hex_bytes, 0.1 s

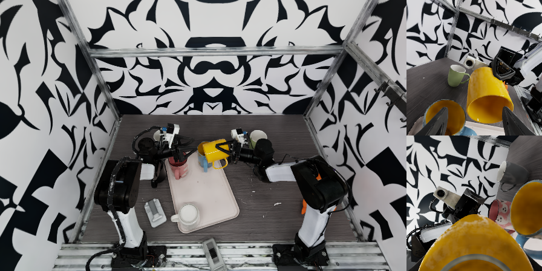R 63 703 482, -97 -1 22, 4 97 25, 83. L -44 682 495, 97 -5 24, 21 -35 -91, 67. Camera 893, 0 78 62, 100 0 0

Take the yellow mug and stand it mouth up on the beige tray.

8018067FF8017F98075C680080080080080080045C
